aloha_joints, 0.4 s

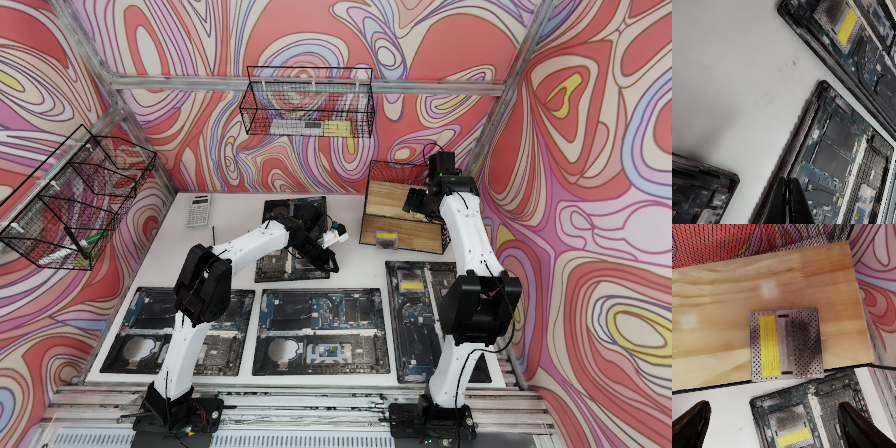R joints -1 111 113 -61 5 16, 484 -326 226, 53 -11 -84, -30 -95 -6, 92. L joints -34 132 110 -49 36 10, 375 -63 77, -11 -64 -76, -72 -48 50, 0. Camera -85 -71 846, 64 1 -77, 2 -100 1
[-0.594, 2.299, 1.916, -0.858, 0.636, 0.173, 0.00, -0.017, 1.942, 1.978, -1.058, 0.085, 0.275, 0.98]

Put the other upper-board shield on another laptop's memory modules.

[-0.590, 2.280, 1.912, -0.898, 0.671, 0.201, 0.00, -0.041, 2.037, 2.035, -0.998, 0.077, 0.157, 1.00]
